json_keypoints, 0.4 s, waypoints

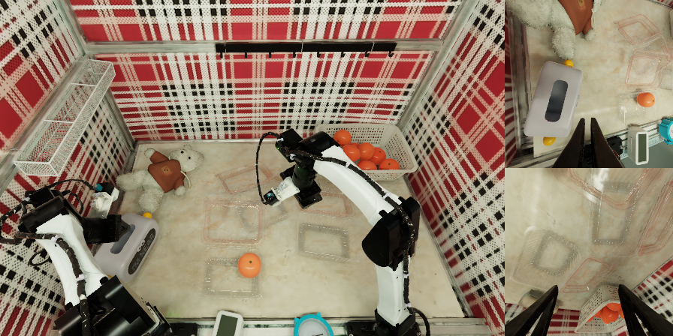R 350 -87 185, 13 -1 -99, 89 45 11, 83. L 229 402 210, 45 -28 -85, -7 -96 27, 10. Camera -120 55 890, 64 0 -77, -1 -100 0
{"right": {"points": [335.2, -86.2, 304.2, 304.7, -110.6, 179.6, 396.1, -64.1, 190.8]}, "left": {"points": [174.8, 435.0, 311.9, 227.7, 387.4, 214.1, 229.9, 416.3, 205.9]}}

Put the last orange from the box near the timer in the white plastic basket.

{"right": {"points": [218.7, 29.5, 299.9, 188.2, 0.6, 176.0, 263.4, 72.1, 184.5]}, "left": {"points": [174.7, 435.2, 311.9, 227.6, 387.7, 214.1, 229.8, 416.5, 205.9]}}
